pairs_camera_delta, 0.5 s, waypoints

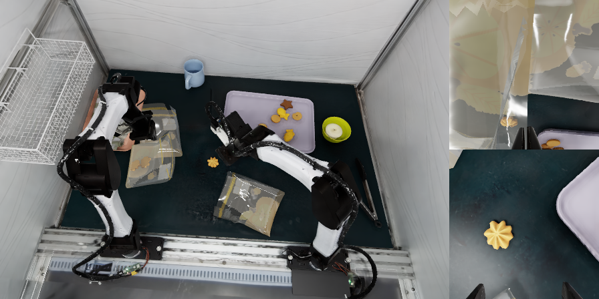R 11 6 956, -30 12 95, 75 -58 31, 58. L -251 -42 962, 27 47 84, 0 -87 48, 2. Camera 961, 2 -47 -88

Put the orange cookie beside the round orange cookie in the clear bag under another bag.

R: position x=-28 y=+27 z=+21 rotation rx=-2.5 ry=-0.9 rz=-4.5 grip=+1 | L: position x=-6 y=-2 z=-3 rotation rx=+0.7 ry=-0.9 rz=-0.1 grip=-2
